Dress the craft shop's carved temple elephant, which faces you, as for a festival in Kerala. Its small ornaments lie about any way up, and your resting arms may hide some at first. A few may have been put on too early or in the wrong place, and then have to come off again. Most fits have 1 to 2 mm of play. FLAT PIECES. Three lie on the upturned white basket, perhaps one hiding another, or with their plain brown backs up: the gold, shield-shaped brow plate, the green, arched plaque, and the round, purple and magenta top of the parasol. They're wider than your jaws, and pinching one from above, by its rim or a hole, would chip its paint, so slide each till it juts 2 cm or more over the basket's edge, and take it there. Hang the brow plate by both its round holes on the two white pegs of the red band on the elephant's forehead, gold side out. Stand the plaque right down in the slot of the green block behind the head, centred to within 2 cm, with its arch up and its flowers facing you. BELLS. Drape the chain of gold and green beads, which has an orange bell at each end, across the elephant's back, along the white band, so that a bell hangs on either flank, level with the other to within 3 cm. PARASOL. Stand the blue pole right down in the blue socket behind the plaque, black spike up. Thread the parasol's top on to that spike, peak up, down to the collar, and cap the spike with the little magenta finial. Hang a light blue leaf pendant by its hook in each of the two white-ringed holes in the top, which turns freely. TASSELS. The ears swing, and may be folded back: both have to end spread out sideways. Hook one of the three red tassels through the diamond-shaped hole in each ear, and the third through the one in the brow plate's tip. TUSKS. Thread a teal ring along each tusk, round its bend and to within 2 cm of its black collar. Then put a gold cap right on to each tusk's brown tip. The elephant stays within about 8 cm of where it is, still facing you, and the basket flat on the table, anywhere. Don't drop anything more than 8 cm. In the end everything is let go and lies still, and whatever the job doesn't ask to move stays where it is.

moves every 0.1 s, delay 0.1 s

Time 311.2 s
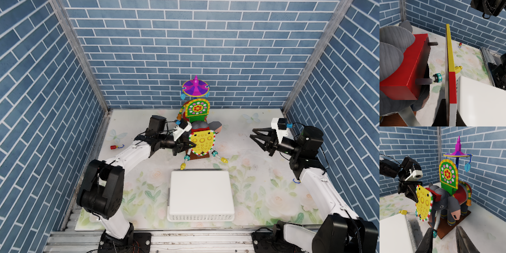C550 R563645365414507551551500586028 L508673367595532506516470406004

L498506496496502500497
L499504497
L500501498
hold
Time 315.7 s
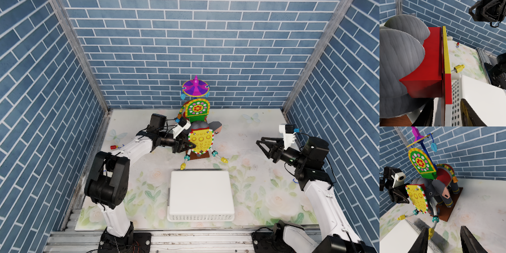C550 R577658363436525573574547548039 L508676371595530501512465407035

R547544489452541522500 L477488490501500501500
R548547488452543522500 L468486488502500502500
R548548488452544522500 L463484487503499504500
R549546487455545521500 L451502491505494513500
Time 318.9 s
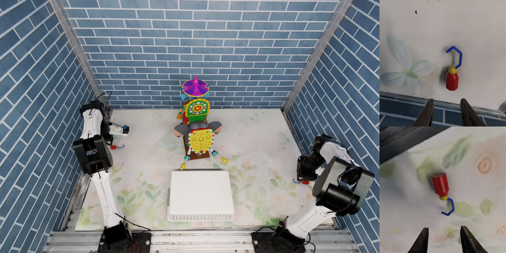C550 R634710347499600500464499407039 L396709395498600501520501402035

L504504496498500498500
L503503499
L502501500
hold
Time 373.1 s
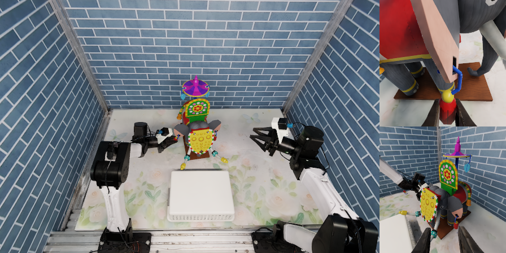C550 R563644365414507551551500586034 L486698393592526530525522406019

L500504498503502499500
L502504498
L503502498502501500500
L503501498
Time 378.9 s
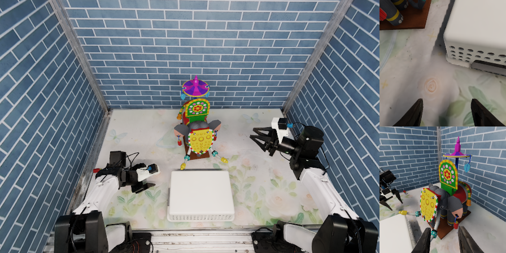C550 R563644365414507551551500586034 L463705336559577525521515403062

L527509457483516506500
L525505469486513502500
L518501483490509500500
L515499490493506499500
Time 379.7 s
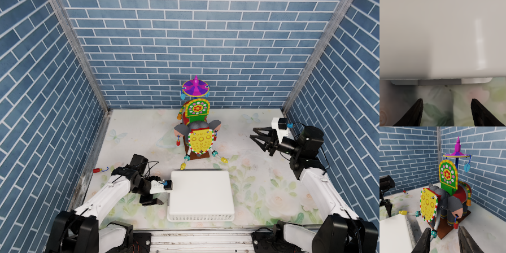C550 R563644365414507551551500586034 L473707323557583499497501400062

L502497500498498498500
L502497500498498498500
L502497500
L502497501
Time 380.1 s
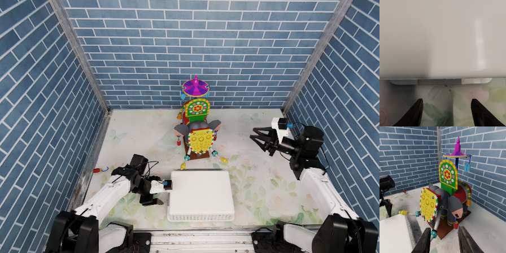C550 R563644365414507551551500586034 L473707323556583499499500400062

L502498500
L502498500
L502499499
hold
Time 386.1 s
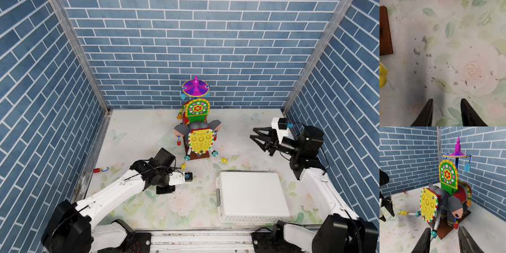C550 R563644365414507551551500586034 L478700335530593522508520402036

L409521504495492525500
L411516507494492524500
L412512511493492523500
L413509513492493522500
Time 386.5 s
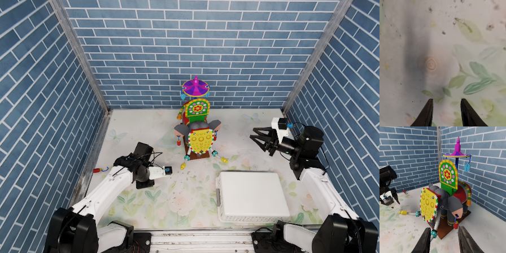C550 R563644365414507551551500586034 L451704343506597524519522404036

L415505517492494521500
L415507514489496520500
L416508511486498520500
L418509507482501519500
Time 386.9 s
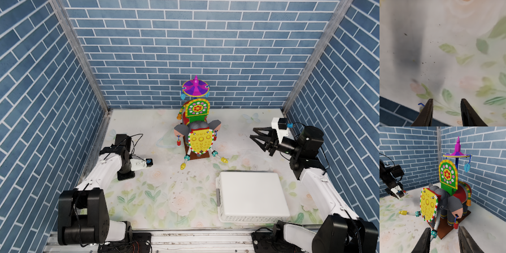C550 R563644365414507551551500586034 L424706351485598516527519406036

L420508504479503517500
L427507504479504515500
L435507502479504513500
L452506498482504509500
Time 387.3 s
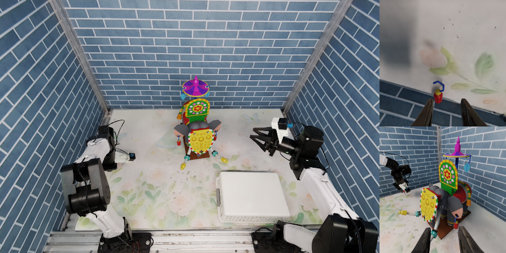C550 R563644365414507551551500586034 L400708360470595503526512404036

L464505495484504506500
L477504490486503503500
L485503488488502501500
L493503485490501500500
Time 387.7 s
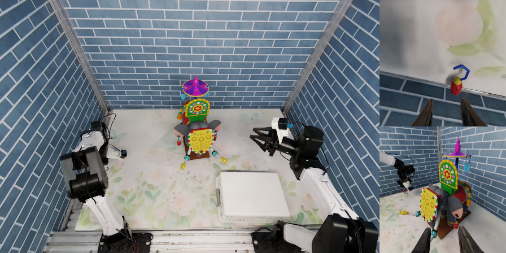C550 R563644365414507551551500586034 L390709365463593498524508403036

L497503482490501499500
L499503481491501499500
L500503481491501499500
L500503481491500499500
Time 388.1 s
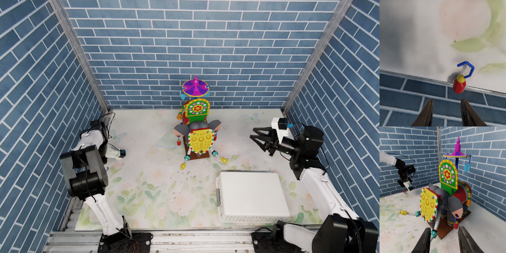C550 R563644365414507551551500586034 L389709365463593498523507403036

L500503481492500498500
L500503483492500498500
L501503487494500499500
L502503492496500499500
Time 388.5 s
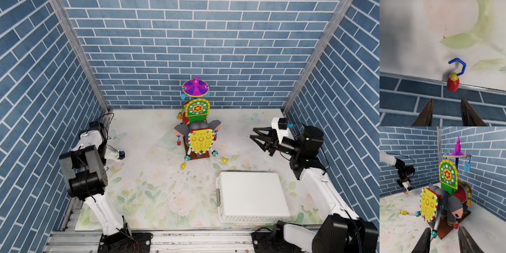C550 R563644365414507551551500586034 L388709361464593492524501403036

L502502496
L502502499
hold
hold
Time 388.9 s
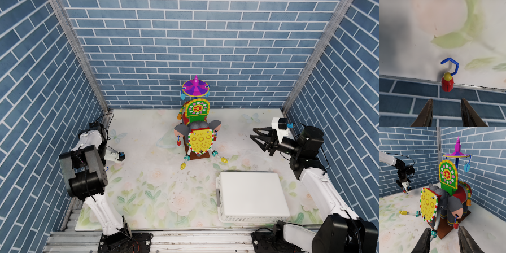C550 R563644365414507551551500586034 L389710360464593490524499403036

hold
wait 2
L496512501502501501500
L491524501503502503500
L489530499502502502500
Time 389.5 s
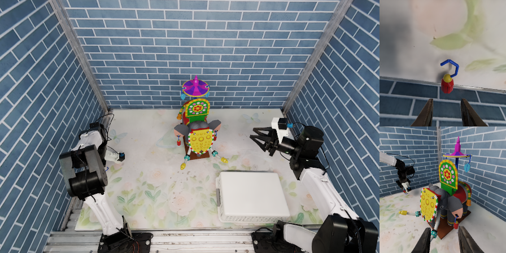C550 R563644365414507551551500586034 L389713360464593490523499403036

L487527499
L488518501502500502500
L491512500502500501500
L493504503
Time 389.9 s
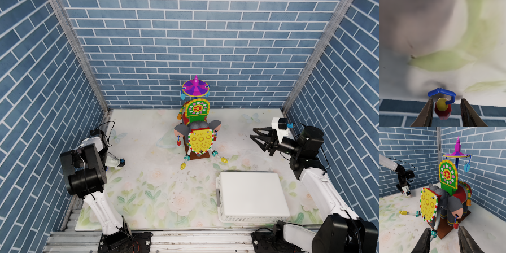C550 R563644365414507551551500586034 L387720358464593490522498403036

L493497505
L494497504
L494497504
L496498503
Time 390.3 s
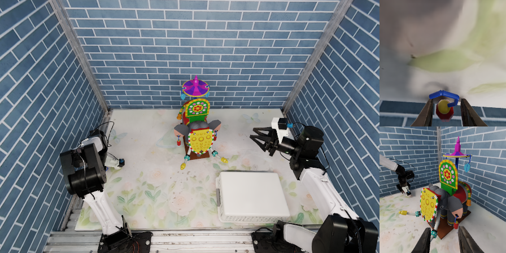C550 R563644365414507551551500586034 L386720358463593490522498402036

L496497503
L496497503
L496497503
L497498503
L498498502
hold
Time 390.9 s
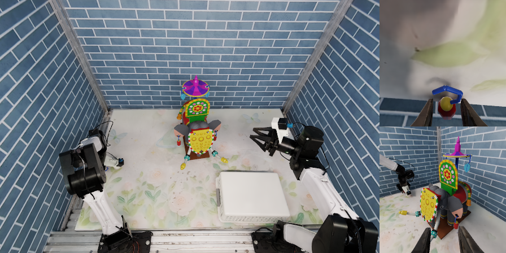C550 R563645365414507551551500586034 L385720359463592490522499402036

L500500501501500500477
L500500501501500500477
L500500501501500500487
L500500501501500500493
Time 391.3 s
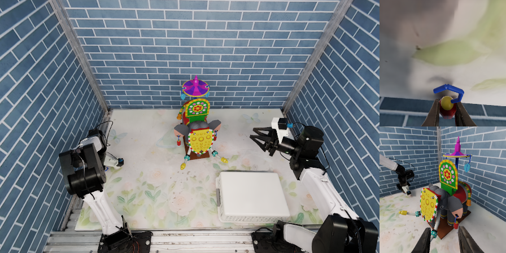C550 R563645365414507551551500586034 L385720359463592491522499402019

L500500501501500500493
L500500501501500500493
L500500500501500500504
L500500500500500500490
hold
L501500499500500500504
hold
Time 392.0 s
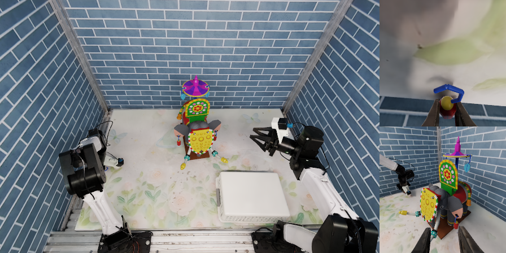C550 R563645365414507551551500586034 L385719359463592491522499402019

L503483499501499499500
L505466499502498498500
L514462510511494492500
L521461522521490487500
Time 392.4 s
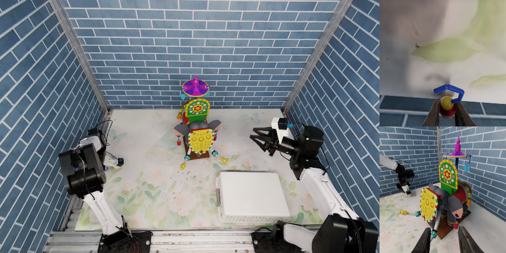C550 R563645365414507551551500586034 L386716359465593492523500403019

L536473530530484477500
L547485533535481469500
L556484537539481461500
L561479541541481456500
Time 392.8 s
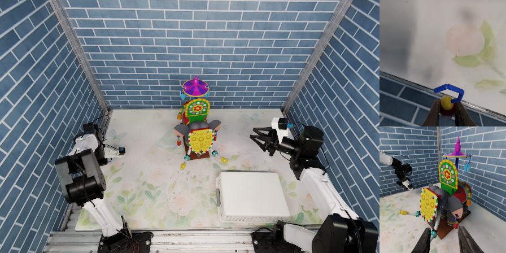C550 R563645365414507551551500586034 L397711366488598515539519410019

L561469547542484452500
L561462550542488450500
L567467548538495447500
L573471545535502445500
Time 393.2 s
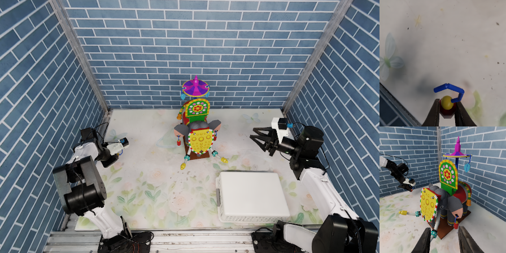C550 R563645365414507551551500586034 L414708376526584548562524425019

L571478540530509447500
L567484535526514449500
L555494531520516458500
L543499526516516466500
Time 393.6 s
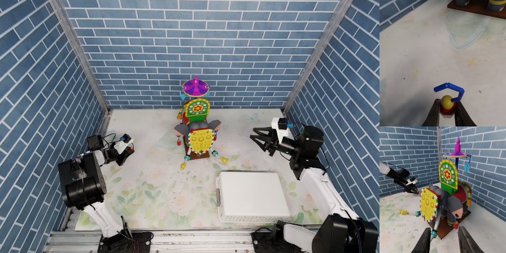C550 R563645365414507551551500586034 L433710384562551560567507426019

L527508516511511479500
L517517507506507488500
L511514502503504494500
L509512498501503496500
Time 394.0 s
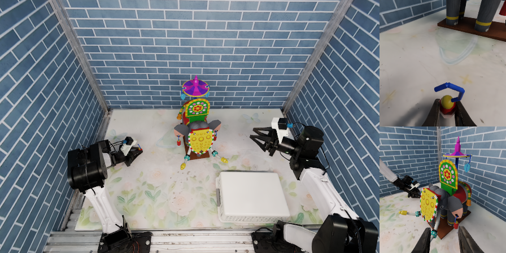C550 R563645365414507551551500586034 L438717387572538558562499422019

L503505500502502498500
L497500503503501500500
L498500503
L500500503
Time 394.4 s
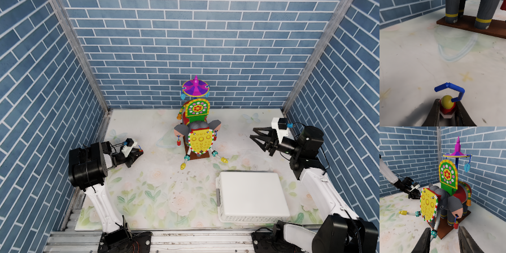C550 R563645365414507551551500586034 L438718387573538557562499422019

L500500503
L500500503
L500500503
L500500503
L500500502
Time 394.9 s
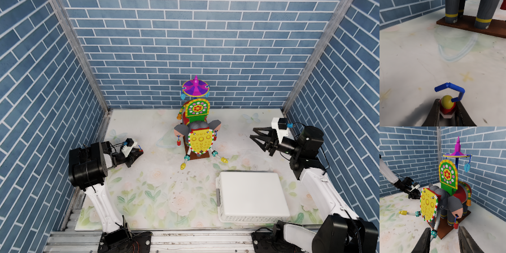C550 R563645365414507551551500586034 L438718388573537557562500421019

hold
hold
hold
L500500500501500500517
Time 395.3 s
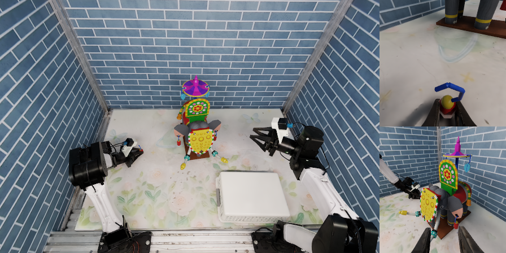C550 R563645365414507551551500586034 L438718388573537557561500421019

L500500500501500500517
L500499500501500500512
L499498500
L488487494502500501500
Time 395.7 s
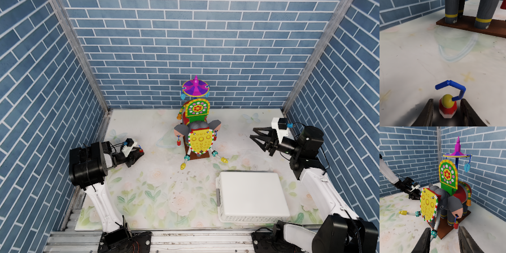C550 R563645365414507551551500586034 L438718388573537557561501421035

L476477489504500501500
L466473490505490502500
L464468496506480503500
L480463499509467500500
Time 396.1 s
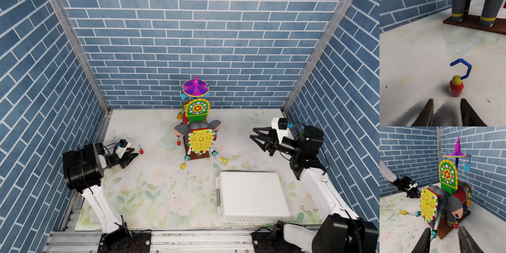C550 R563645365414507551551500586034 L428715385567536565568504427035

L490460504511455496500
L491462501513442492500
L486459501515432491500
L482472495513426492500
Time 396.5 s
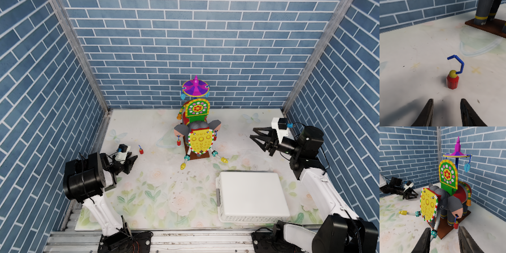C550 R563645365414507551551500586034 L432715378536537586592501461035

L478484489510423494500
L484490491509425497500
L493499488506426500500
L500504489504433501500
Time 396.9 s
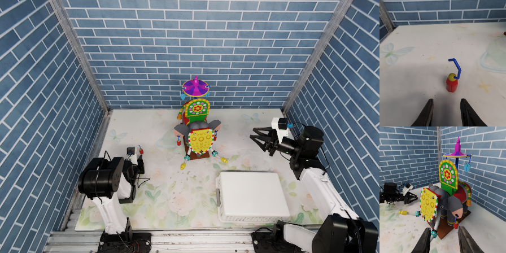C550 R563645365414507551551500586034 L437714378491535593600500510035

L505503492503438502500
L503501495504448502500
L497500494505457503500
L486503490503469504500
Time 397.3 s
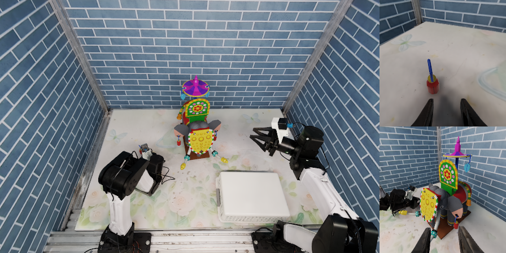C550 R563645365414507551551500586034 L448714383457532584588496547035

L485504491502479505500
L490501492502487504500
L493498494502491503500
L495495494502493502500
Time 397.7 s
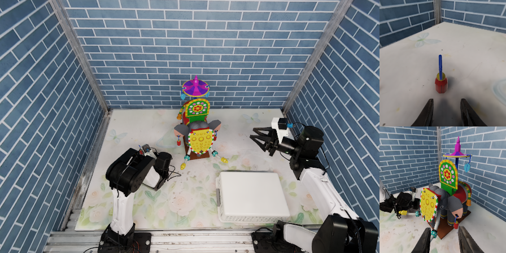C550 R563645365414507551551500586034 L444716382444531577581499559035

L496495495502494502500
L497495495502495502500
L497495496502496502500
L498496497502496501500
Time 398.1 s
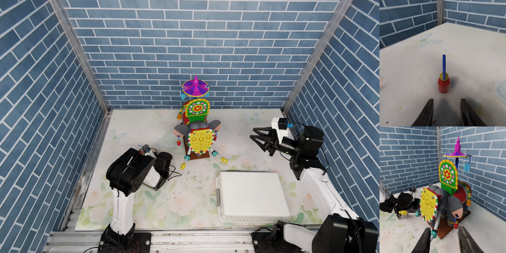C550 R563645365414507551551500586034 L443716381442530576579499561035

L498497498501497501500
L499497499
hold
hold
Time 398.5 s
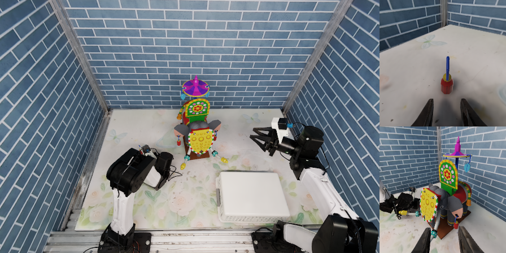C550 R563645365414507551551500586034 L443715381439529574577500563035

hold
hold
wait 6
L494500513500504499500
L487501524500507499500
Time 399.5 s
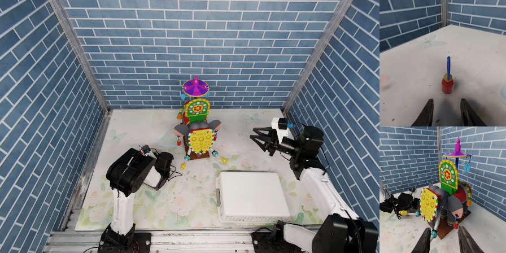C550 R563645365414507551551500586034 L443715381440529575578500563035

L484504527500506499500
L482508525500504500500
L489513517498504501500
L492514511498503501500
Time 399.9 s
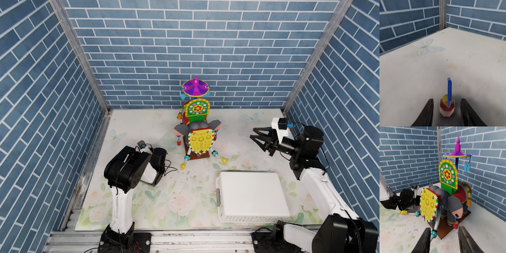C550 R563645365414507551551500586034 L437715388442529576579497561035

L497511505
L501509501499500501500
L502508500
L501508500
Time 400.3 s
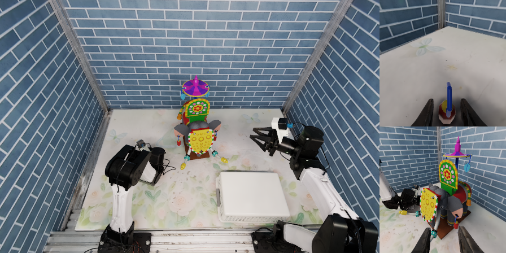C550 R563645365414507551551500586034 L437715389442529576579497561035

L499509499
L498510498
L498510497
L499508498
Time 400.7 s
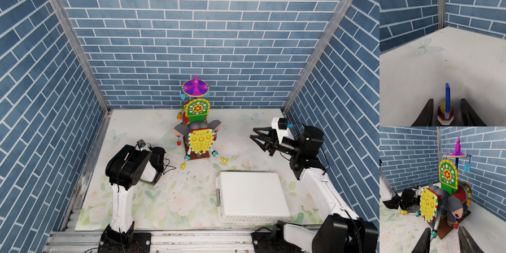C550 R563645365414507551551500586034 L437717389442529576579498561035

L499503499
hold
hold
L500500500500500500477
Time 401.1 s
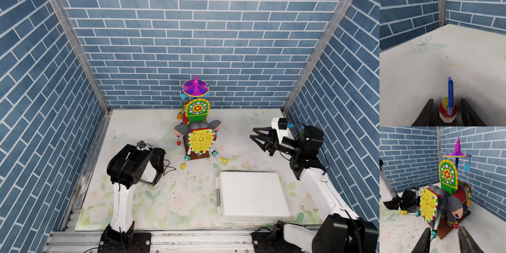C550 R563645365414507551551500586034 L436718389441529575579499562035

L500500500500500500477
L500501500500500500487
L500501500500500500494
L500501500500500500494
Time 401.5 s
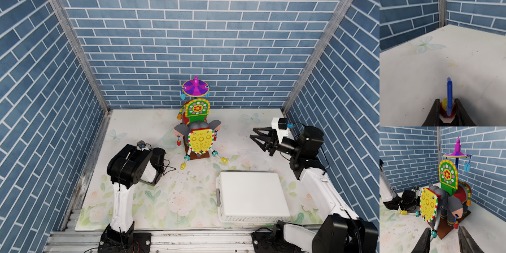C550 R563645365414507551551500586034 L436717389441529576579499562019

L500500500499500500494
L500501500499501500504
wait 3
L497490495496499501500
L493479491493498502500
L505465487495498499500
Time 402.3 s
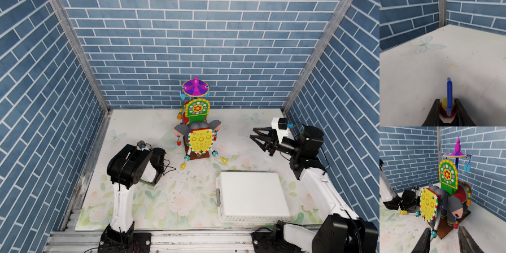C550 R563645365414507551551500586034 L436716388441531575579501562019

L519454485499497496500
L535452478498501495490
L546453473495505495490
L550455468491510496504
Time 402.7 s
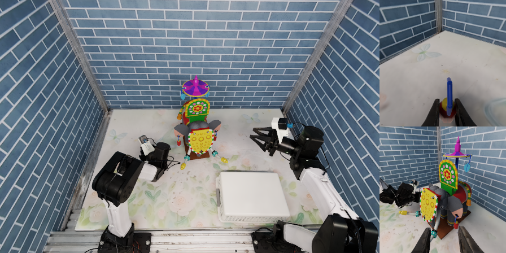C550 R563645365414507551551500586034 L448700385447533578582497558019

L551458466489513497500
L553463464487516499500
L554466462486519500490
L556470461487520501490
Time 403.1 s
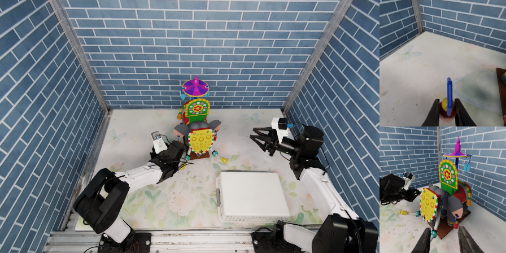C550 R563645365414507551551500586034 L468685376464540584591497541019

L558472461489521502504
L563481463491521502500
L567489465493521502500
L567498470500517499490
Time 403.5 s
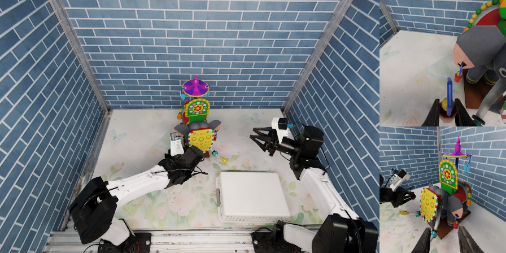C550 R563645365414507551551500586034 L491676364486546588599500516019

L567506474505514497490
L557526479509509495504
L548535483513505492500
L532538494512502493500
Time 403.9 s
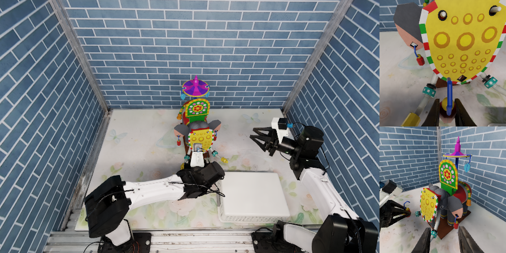C550 R563645365414507551551500586034 L513685354502544590600500498019

L522536502510500495490
L510520518508498495490
L503510527506498496504
L495504527504497498500
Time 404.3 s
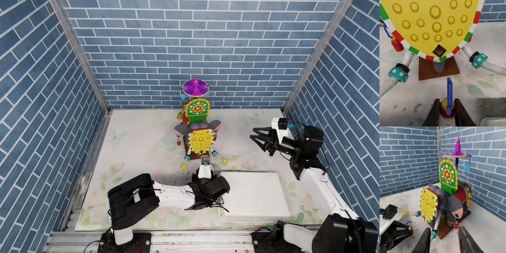C550 R563645365414507551551500586034 L519697356504539592600499496019

L491503522502497499500
L495503511501499500490
L498502505
L498502503500500500504
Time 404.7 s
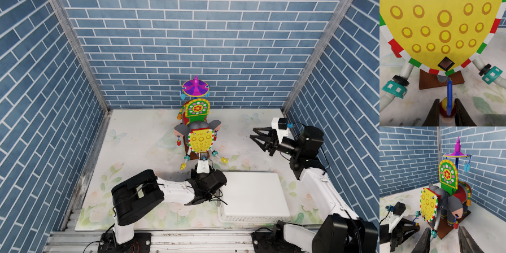C550 R563645365414507551551500586034 L517698361502537593600498499019

L498503502
L497503502
L497503502500500501490
L497503502
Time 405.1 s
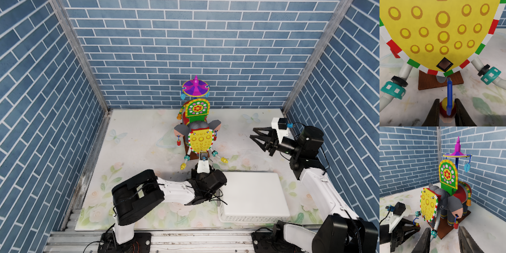C550 R563645365414507551551500586034 L517698361502537593600498498019

L498503501500500501504
L499502500
hold
L500500500500500500490
